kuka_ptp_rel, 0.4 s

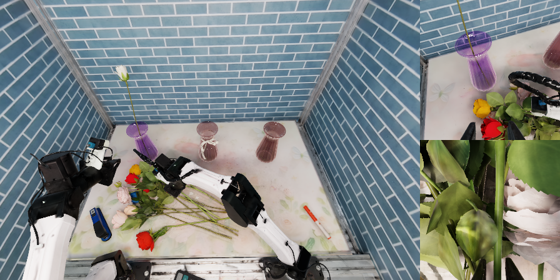R joints 55 142 125 -58 -1 -6, 311 139 37, 12 22 -97, 87 -50 -1, 17. L joints 16 55 56 -35 25 21, 309 318 289, 84 -20 -50, -29 -95 -10, 29. Camera -60 -25 846, 63 0 -78, -2 -100 -2

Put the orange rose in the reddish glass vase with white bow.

R: PTP_REL {A1 -0.02, A2 -0.08, A3 -0.23, A4 0.26, A5 -0.05, A6 -0.15}
R: GRIP(0.0)
L: PTP_REL {A1 7.35, A2 -1.86, A3 3.67, A4 -17.41, A5 8.38, A6 12.34}
L: GRIP(30.0)
